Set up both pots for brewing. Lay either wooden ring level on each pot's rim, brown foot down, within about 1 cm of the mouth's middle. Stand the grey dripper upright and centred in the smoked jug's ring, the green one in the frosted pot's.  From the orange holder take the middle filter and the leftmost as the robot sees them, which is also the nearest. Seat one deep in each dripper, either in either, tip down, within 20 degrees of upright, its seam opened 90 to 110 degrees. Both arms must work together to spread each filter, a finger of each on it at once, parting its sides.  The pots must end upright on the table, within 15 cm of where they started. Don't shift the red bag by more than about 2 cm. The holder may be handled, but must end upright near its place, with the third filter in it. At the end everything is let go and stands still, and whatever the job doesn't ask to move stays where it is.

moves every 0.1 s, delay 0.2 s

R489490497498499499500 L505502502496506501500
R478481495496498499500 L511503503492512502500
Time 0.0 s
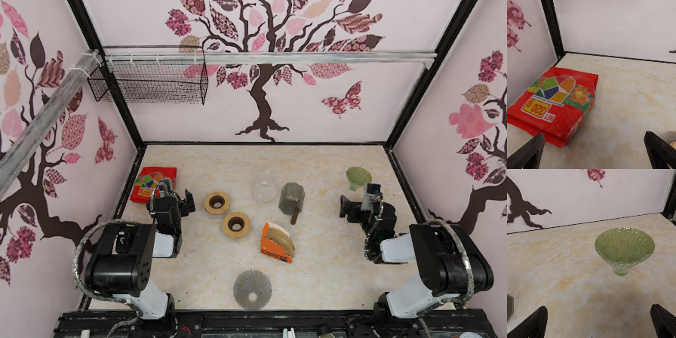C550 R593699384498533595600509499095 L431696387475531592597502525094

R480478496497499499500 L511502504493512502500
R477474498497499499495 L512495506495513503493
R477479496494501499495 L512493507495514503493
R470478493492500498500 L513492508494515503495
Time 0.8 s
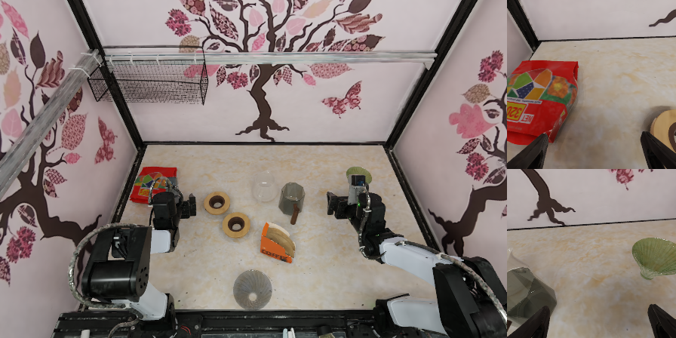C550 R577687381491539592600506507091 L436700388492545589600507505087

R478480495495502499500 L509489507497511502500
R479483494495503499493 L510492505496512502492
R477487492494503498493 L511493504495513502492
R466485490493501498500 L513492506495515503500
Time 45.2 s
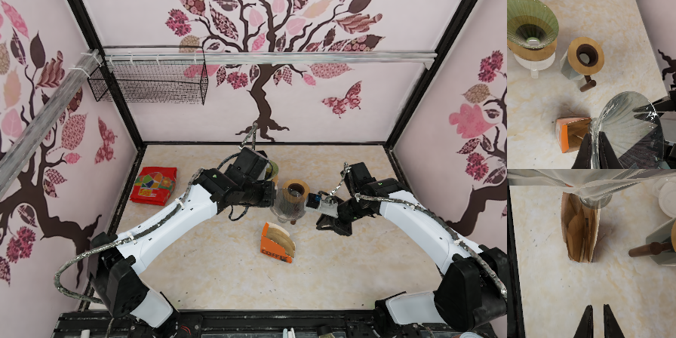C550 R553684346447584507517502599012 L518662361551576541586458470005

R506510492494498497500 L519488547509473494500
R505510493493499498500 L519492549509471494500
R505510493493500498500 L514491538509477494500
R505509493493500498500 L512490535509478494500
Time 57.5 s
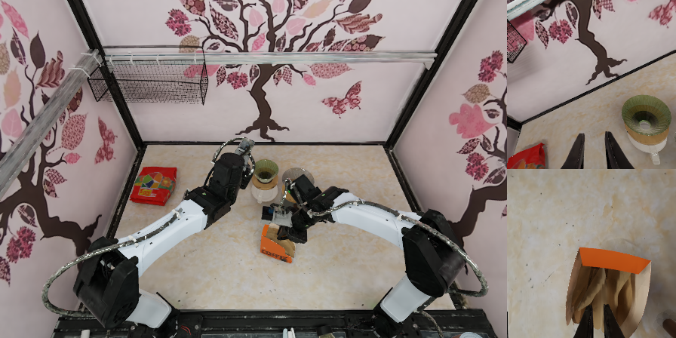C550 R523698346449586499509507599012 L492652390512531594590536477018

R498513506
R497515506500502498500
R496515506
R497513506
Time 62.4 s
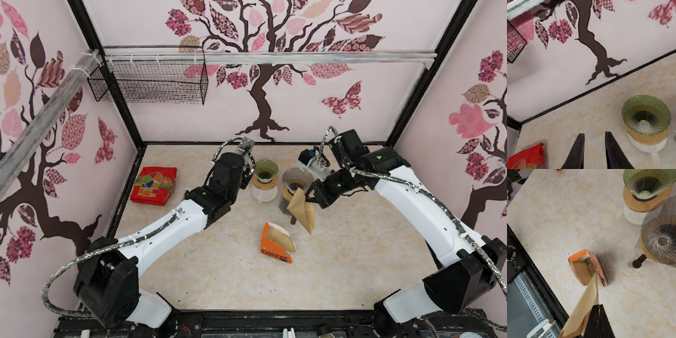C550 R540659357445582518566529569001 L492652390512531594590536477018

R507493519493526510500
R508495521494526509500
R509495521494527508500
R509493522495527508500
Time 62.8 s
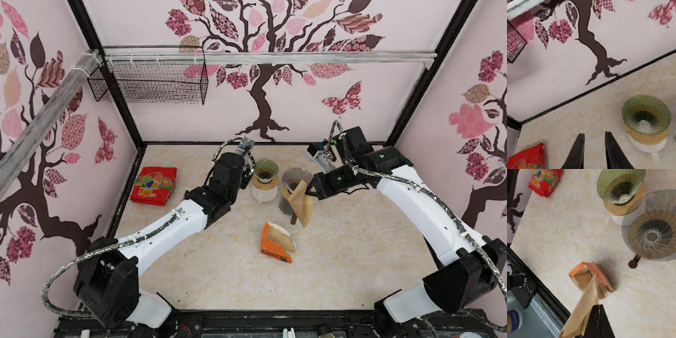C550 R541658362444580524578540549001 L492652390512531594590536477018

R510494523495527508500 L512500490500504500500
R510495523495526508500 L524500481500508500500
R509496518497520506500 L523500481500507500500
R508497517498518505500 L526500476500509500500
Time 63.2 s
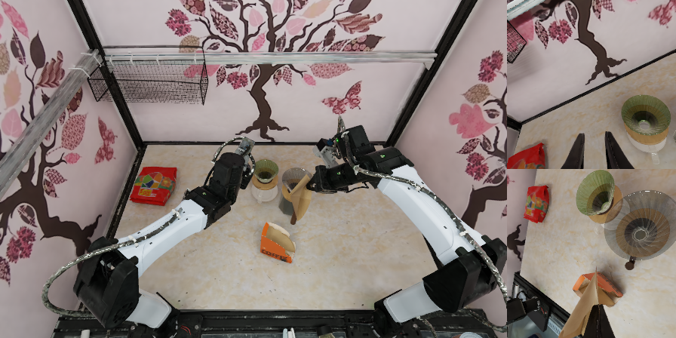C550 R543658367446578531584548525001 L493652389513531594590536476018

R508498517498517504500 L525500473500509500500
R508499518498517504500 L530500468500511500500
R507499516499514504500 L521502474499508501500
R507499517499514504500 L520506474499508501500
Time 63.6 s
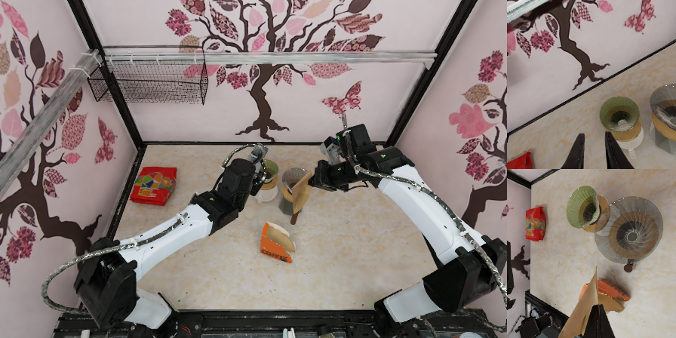C550 R544658370449578536585552507001 L504651383523530592587536466018

R508499517499515504500 L522508473498508502500
R508500518498516504500 L529507468498510502500
R508499516499513503500 L520506474499508501500
R508499517499514504500 L519505477499507501500
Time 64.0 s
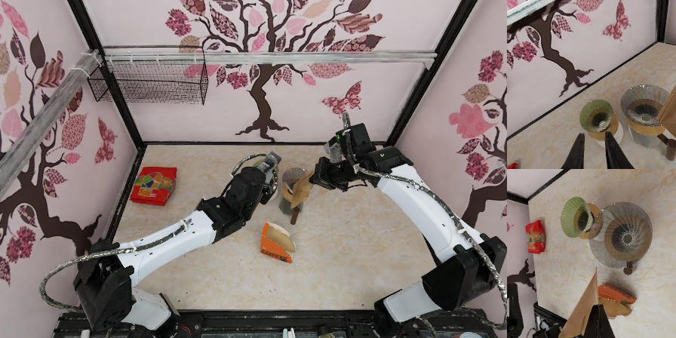C550 R545658372452578539584555494001 L514651375533530589583536457018

R508498518499515504500 L521504477500507501500
R508497519500516504500 L526504473500509501500
R507496517501513503500 L520504479500507501500
R508495519501515504500 L517506491500505501500
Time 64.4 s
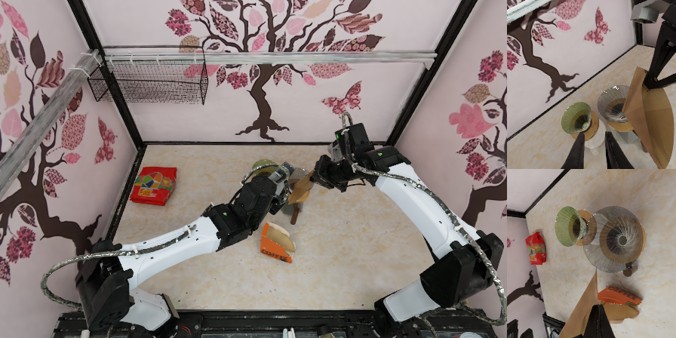C550 R547660374454579541580556481001 L522651367542531585578536448018

R508495520500516504500 L516507500500503501500
R508495520500516504500 L519507502500504501500
R507494518501513503500 L516501501501503499500
R506489516504509503500 L513496502502503498500
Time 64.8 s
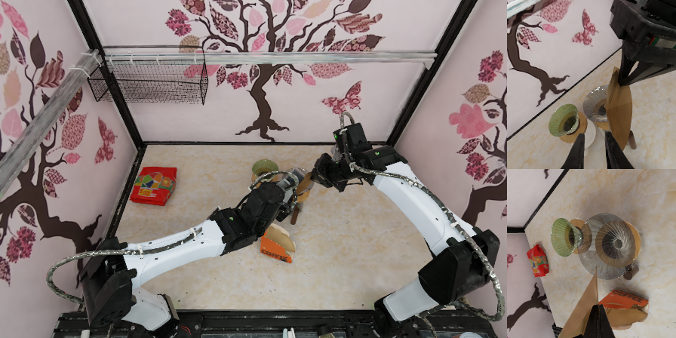C550 R548662377458580542576556468001 L527654364546533582574536444018

R505487514506506502500 L510494504502502498500
R505486513506504502500 L510496506502502498500
R504487512506503501500 L509498507
R504487511506502501500 L508499507
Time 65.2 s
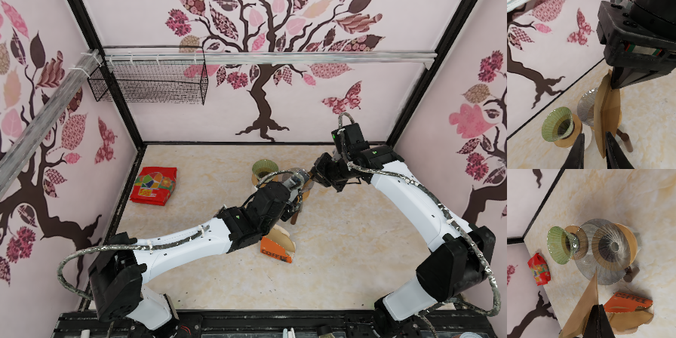C550 R548663378460581543573556460001 L531655365548534581573536442018

R504487511506502501500 L507498508
R503489509505502501500 L505496507
R502492506504501501500 L503495506
R501496503 L502494504
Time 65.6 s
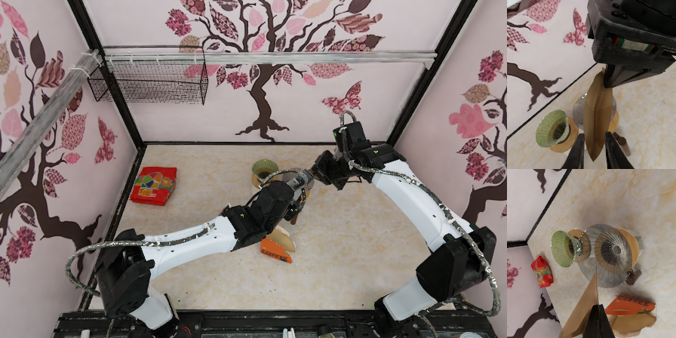C550 R549661380461580546571558461001 L533656366549534580573535441018

R500497501 L501494503
L500495503
L500495503
L500496503
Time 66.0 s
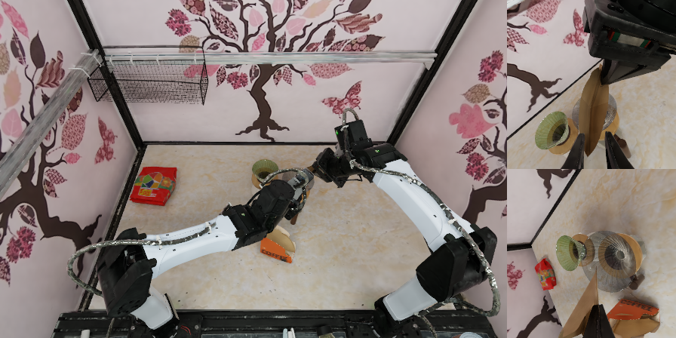C550 R549660382461578548571559461001 L534656366549534580573535441018

L500498502
hold
hold
hold
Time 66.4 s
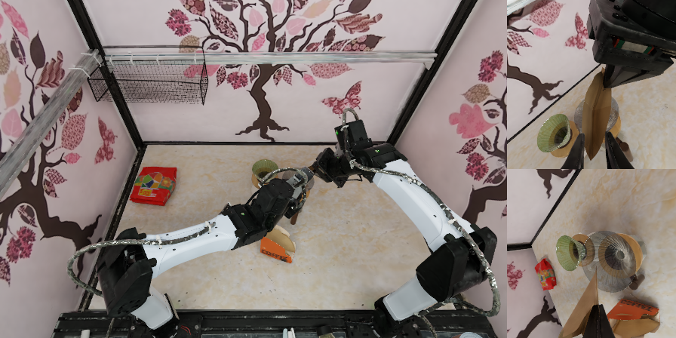C550 R549660382461578548571559461001 L534654367549532581573536442018

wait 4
L500504504
L499506509500499499500
L499507513501499498500
L499507513501499497500
L501506511
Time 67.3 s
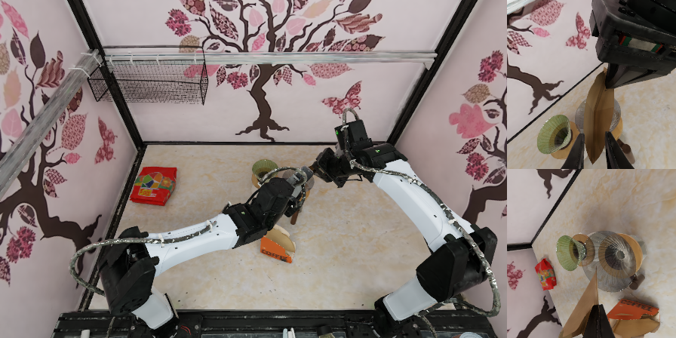C550 R549660381461578548571559462001 L534655369549531581574536442018

L502506509
L502507505
L503505504
L504503504
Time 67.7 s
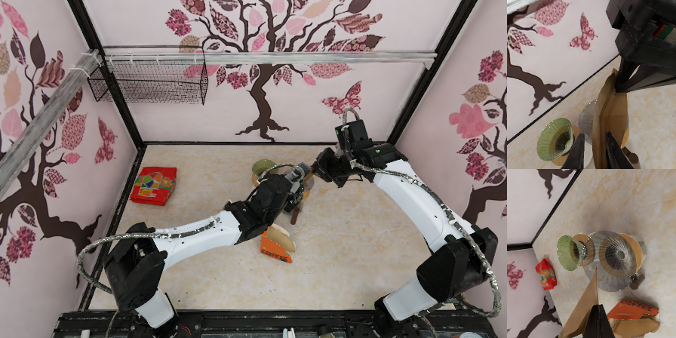C550 R549660381460578548571559462001 L534657374548530582575534444018

L504502504
L504501505
L505498506
L504495506
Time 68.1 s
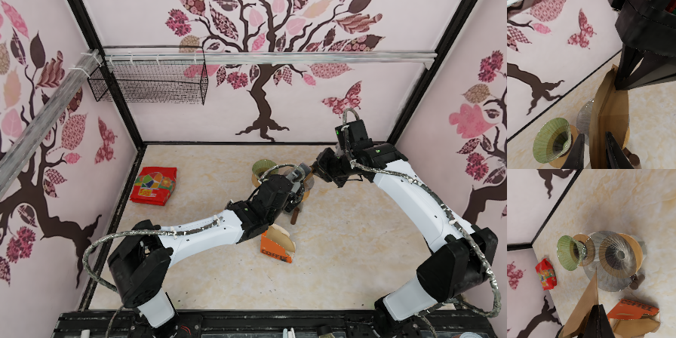C550 R549660381460578548571559462001 L534659375548531582575535443018

L503495504
L502495501
L502495500
L502496500
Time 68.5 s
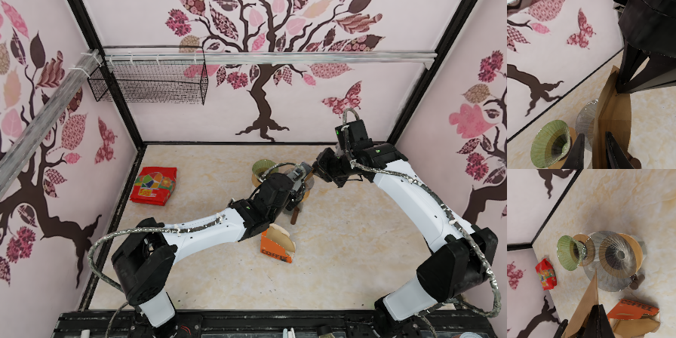C550 R549660381460578548571559462001 L535660376548531582575534443018

L502496500
L501498500
hold
hold
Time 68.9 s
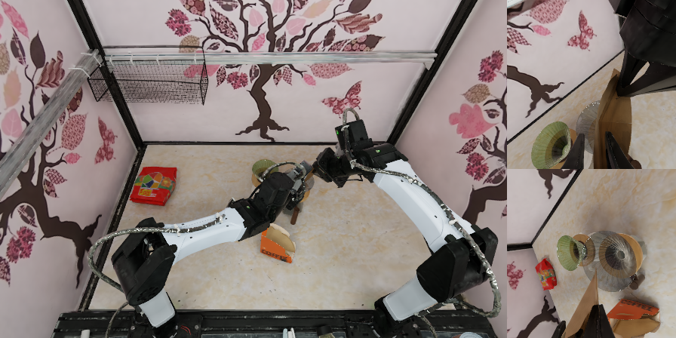C550 R549660381460578548571559462001 L536659376549530582575534443018

hold
L498499502496501497495
L496498503491501493495
L496500506490501493493
L496503505489501494495
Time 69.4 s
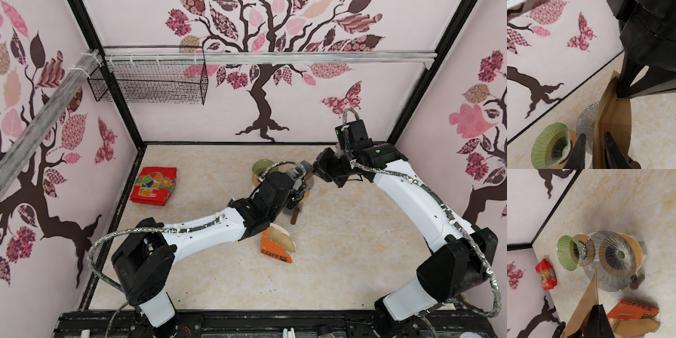C550 R549660381460578548571559462001 L536658377550529582575533442014

L498507501491501497495
L499510498493501499495
L499511497494500501500
L498511498495500501500
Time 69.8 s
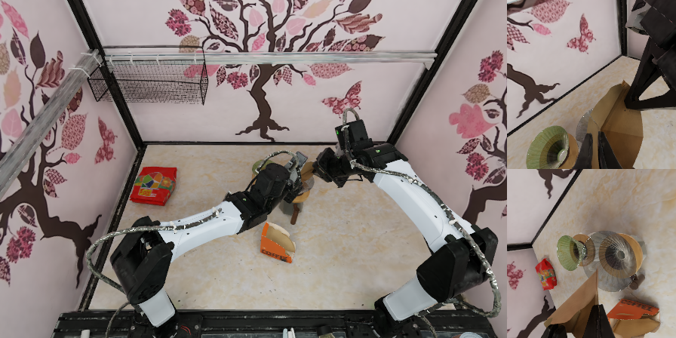C550 R550660381461578548571559462001 L535655379552530580577524440003

L498510498496500501500
L498510498496500501500
R500500501502499499500 L498509499495499500500
R500500501503498499500 L497509500494498499500
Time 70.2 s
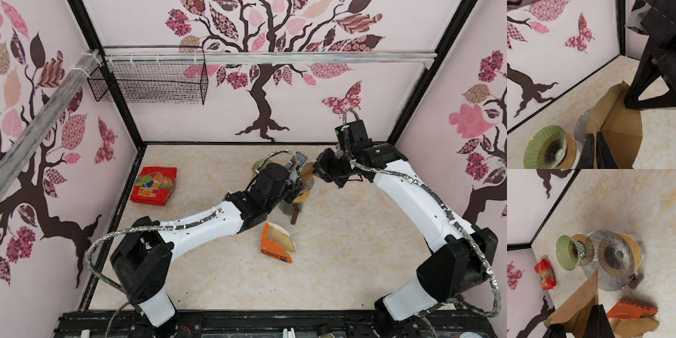C550 R550660381461579548571559461001 L535656379553531579576523440001

R500500501505496499500 L496507501493496498500
R500499500507494499500 L496506502493495497500
R499498501510493498500 L496504504492493495500
R499497502512492497500 L495503505492492494500
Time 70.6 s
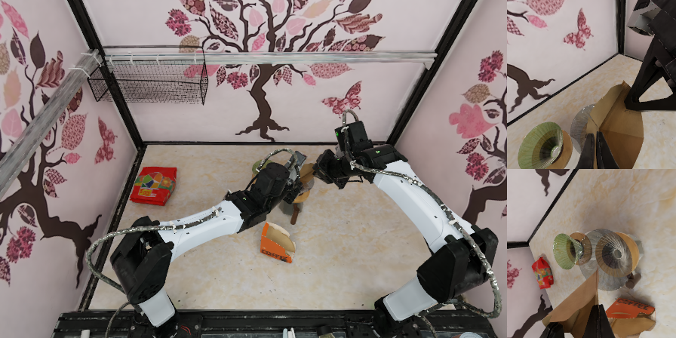C550 R550661380461579547573558463001 L535657379553534578577518439001

R499497502513491497500 L494502506492491494500
R498496503514490496500 L493502507491490493500
R498496503515490496500 L493501507491489493500
R497496503515489495500 L492501507491488493500
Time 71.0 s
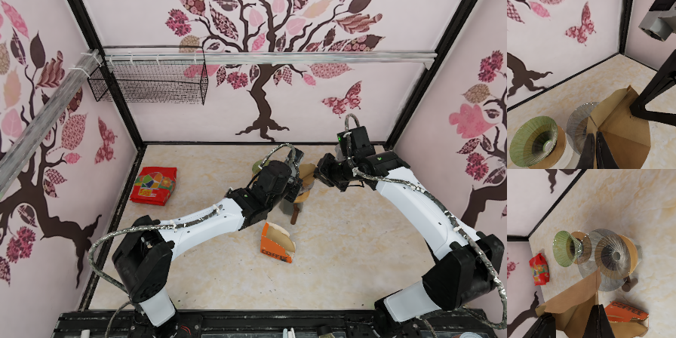C550 R550662379460576551577558473001 L535657379551537577581507442001

R498496503515490495500 L492502507491488494500
R498496503514490494500 L491502507491487494500
R498497503514491494500 L491502507492487495500
R497497503513491494500 L491503506492487496500
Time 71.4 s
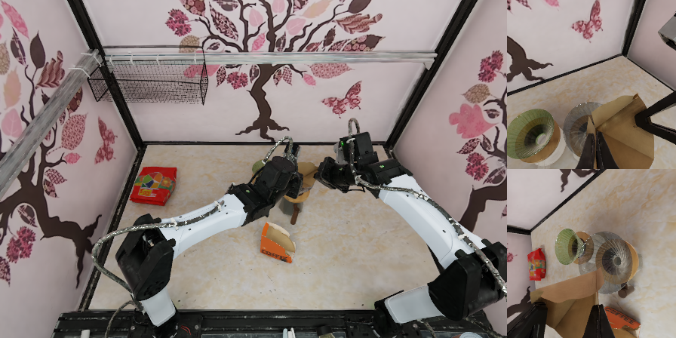C550 R551662379458572555581557487001 L535656381548540578586495449000

R497498502512492495500 L491504505493488498500
R497497502511493495500 L491504505493489498500
R498497502510495495500 L491504504495490499500
R498496502509496496500 L492503503496492500500
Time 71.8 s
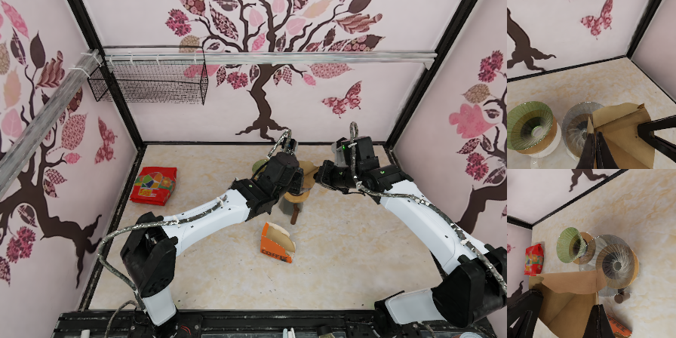C550 R550662378457569558585553499001 L535656382544544578590485458000

R499496502507497497500 L492503502498493501500
R499496503505498499500 L493503502499495502500
R499496503504499499500 L493503502500496502500
R499496503504499500500 L493503502500496503500
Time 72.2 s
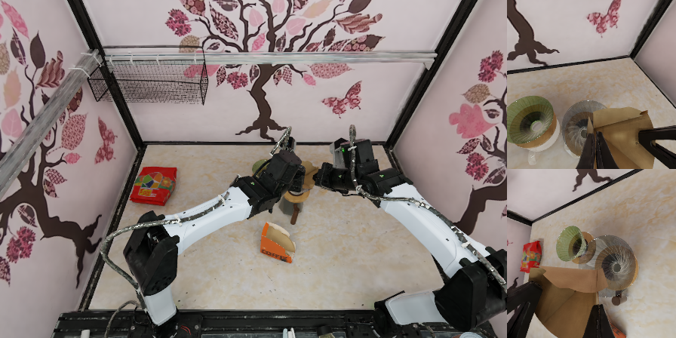C550 R550662378457568560586550505001 L534656383541546579591481463000

R500496503504500500500 L493503502500497503500
R500496503503500500500 L494503501500497503500
R501496502 L495503501500498503500
R501496502 L495504501500498503500
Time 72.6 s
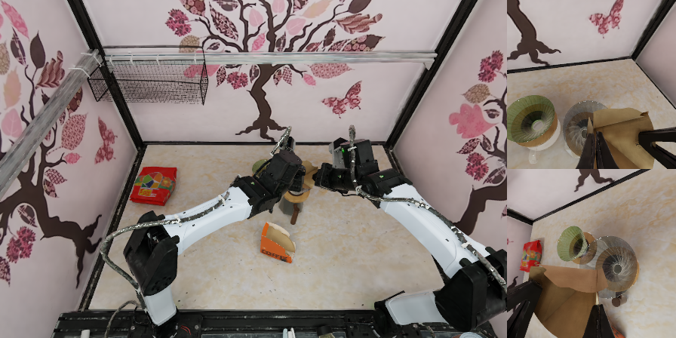C550 R549662378457567560586550507001 L534655383540546579592481465000

R501497502 L496504501
R501497501 L496504501
R501497501 L496504501
R501497501 L497505501
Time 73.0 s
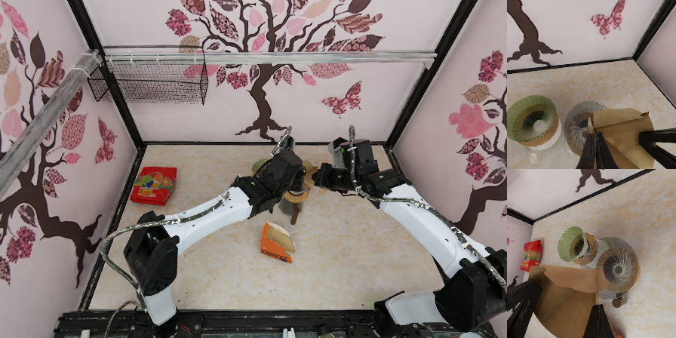C550 R549662378456567560586550508001 L534655383539546580592481466000

R501498501 L497505500
R500498501 L497505500
R500498501 L497504501
R500498501 L497505501
R501498501 L497504501
R500498501 L497504500
R500498500 L497504500
R500498500501500500532 L497504500
R500498500501500500532 L498504500
R499500500500500500518 L503500500
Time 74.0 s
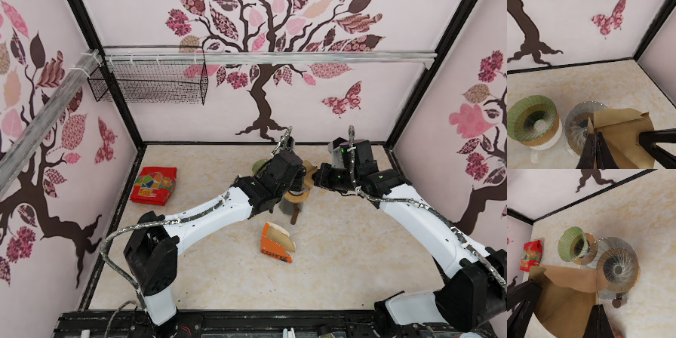C550 R549661379457566561587549508007 L533656383537547580593483467000

R498507499497499500500 L513490497502505493500
R498511499496499500500 L516485496503505491500
R498511499496499500500 L515485497503505491500
R502504492496499500500 L513483498503504492500
